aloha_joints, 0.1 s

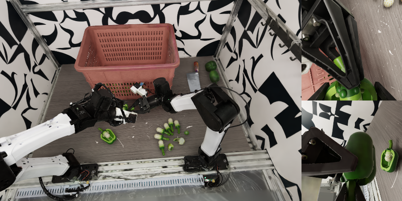R joints 34 99 45 32 -72 51, 218 33 181, -29 95 -11, 33 -1 -94, 11. L joints -47 66 46 -23 -6 71, 231 63 178, 54 -48 -70, -67 25 -69, 66. Camera -186 -45 841, 57 -3 -82, -7 -100 -2
[-0.825, 1.145, 0.808, -0.398, -0.103, 1.236, 0.71, 0.594, 1.722, 0.777, 0.566, -1.261, 0.890, 0.12]

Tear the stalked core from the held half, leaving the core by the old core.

[-0.824, 1.144, 0.809, -0.410, -0.111, 1.237, 0.67, 0.593, 1.718, 0.764, 0.604, -1.314, 0.912, 0.00]
